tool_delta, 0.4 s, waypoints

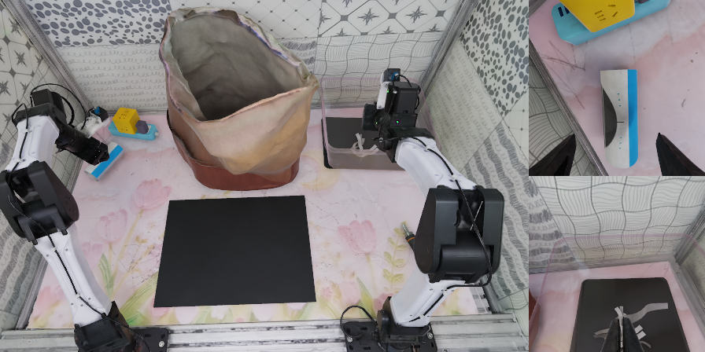R 282 635 620, 6 49 87, 100 0 -7, 2. L -525 755 587, 1 93 36, 86 17 -47, 74. Camera 850, -2 84 54, 100 3 0

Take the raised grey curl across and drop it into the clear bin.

R503500500500501500498 L500502500499500500501
